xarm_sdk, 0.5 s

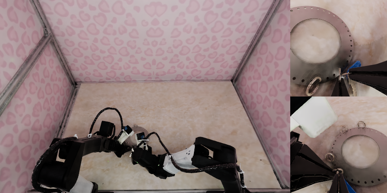R 236 119 37, 69 48 -54, 38 -88 -29, 2. L 239 150 18, 15 -65 -75, -73 -58 36, 2. Camera -123 56 879, 64 1 -77, -1 -100 -1
right.set_servo_cartesian([235.7, 119.5, 36.7, -151.6, -52.4, 0.5])
right.set_gripper_position(22)
left.set_servo_cartesian([238.8, 149.8, 18.2, 154.4, -34.2, -36.5])
left.set_gripper_position(18)

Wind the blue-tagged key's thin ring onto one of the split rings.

right.set_servo_cartesian([239.2, 123.4, 38.0, -151.6, -52.4, 0.7])
right.set_gripper_position(0)
left.set_servo_cartesian([238.7, 149.4, 18.4, 154.5, -34.2, -36.7])
left.set_gripper_position(0)
